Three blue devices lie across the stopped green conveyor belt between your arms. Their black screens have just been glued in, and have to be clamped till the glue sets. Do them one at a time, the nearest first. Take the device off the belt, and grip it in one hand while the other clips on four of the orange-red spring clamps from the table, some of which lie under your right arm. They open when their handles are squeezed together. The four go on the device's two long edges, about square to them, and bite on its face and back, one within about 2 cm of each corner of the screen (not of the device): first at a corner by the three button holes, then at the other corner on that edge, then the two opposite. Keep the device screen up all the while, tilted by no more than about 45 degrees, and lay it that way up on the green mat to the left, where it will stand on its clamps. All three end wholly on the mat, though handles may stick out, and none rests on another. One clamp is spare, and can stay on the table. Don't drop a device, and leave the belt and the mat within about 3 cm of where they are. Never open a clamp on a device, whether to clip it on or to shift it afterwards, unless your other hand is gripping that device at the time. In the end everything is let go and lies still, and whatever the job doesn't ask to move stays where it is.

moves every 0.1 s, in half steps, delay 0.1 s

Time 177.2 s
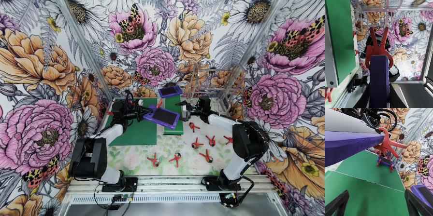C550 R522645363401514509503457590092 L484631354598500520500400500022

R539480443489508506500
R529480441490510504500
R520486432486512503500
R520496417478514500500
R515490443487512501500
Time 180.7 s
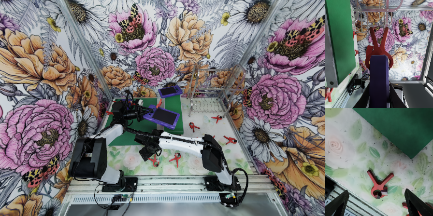C550 R481684307485599505577509563092 L484631354598500520500400500022

R504528500490514476500
R504530500492510477500
R512526497493508480500
R510518496497504488500
R510514498499502493500
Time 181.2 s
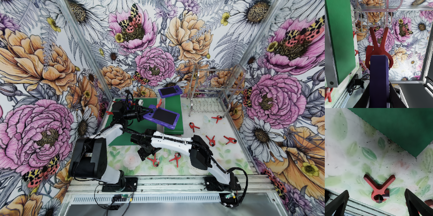C550 R480689307497600501583502556092 L484631354598500520500400500022

R507514499
R507520499
R507526499
R507522499
R503516499
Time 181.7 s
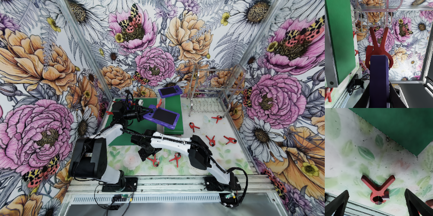C550 R481691307498600500583501555092 L484631354598500520500400500022

R503514499
R504514500
R504514500
R507514499
R504512500
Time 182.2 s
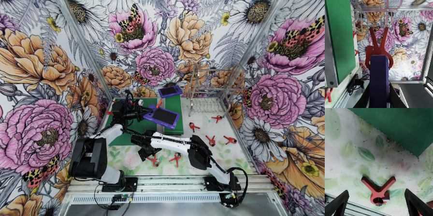C550 R481692307498600500584501555092 L484631354598500520500400500022

R503508499
hold
hold
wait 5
R500516504
R497534507
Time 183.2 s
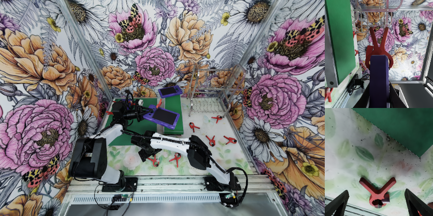C550 R481693307499600500583500555092 L484631354598500520500400500022

R498542506
R498544506
R498530506
R495518507
R495508507
